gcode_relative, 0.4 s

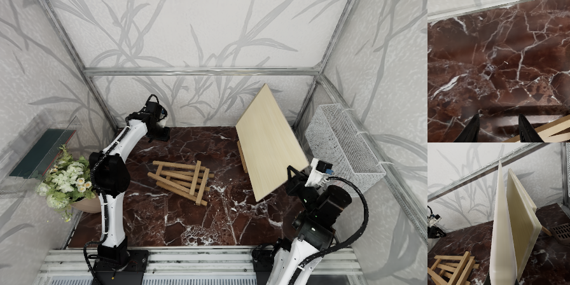R 235 -328 308, 97 20 -14, 12 -90 -41, 8. L 523 201 156, 43 -9 -90, -20 -98 0, 44. Camera -119 -57 880, 64 0 -77, 0 -100 0

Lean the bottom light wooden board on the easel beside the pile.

T1 G91 G1 X3.9 Y-6.2 Z-12.5 A0.6 B0.7 C-1.2 S0.0
T2 G91 G1 X0.0 Y0.0 Z0.0 A0.0 B0.0 C0.0 S44.4
